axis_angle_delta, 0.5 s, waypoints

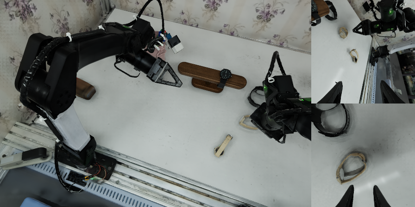R 289 -215 71, 33 -7 -94, -45 -89 -9, 31. L 277 84 184, -12 -93 -33, -57 -21 79, 60. Camera -100 14 714, 47 17 -87, 33 -94 -1

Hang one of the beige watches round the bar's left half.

right position: 0.1 0.0 0.0; rotation: 0.17 0.20 0.97 0.4; gripper: 3.0
left position: -1.8 0.2 0.0; rotation: -0.31 0.88 0.37 11.7; gripper: 6.0
